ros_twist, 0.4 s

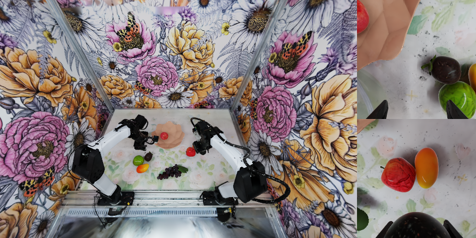R 258 -199 137, 20 8 -98, 39 -92 0, 57. L 295 163 117, 7 -17 -98, -100 2 -7, 71. Camera -131 -58 889, 65 0 -76, 0 -100 0

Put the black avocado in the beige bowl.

right_twist: {linear: {x: 0.189, y: 0.204, z: -0.039}, angular: {x: 0.04, y: -0.19, z: 0.61}}
right_gripper: {position: 0.017}
left_twist: {linear: {x: -0.099, y: 0.088, z: 0.012}, angular: {x: -0.01, y: 0.08, z: -0.31}}
left_gripper: {position: 0.071}
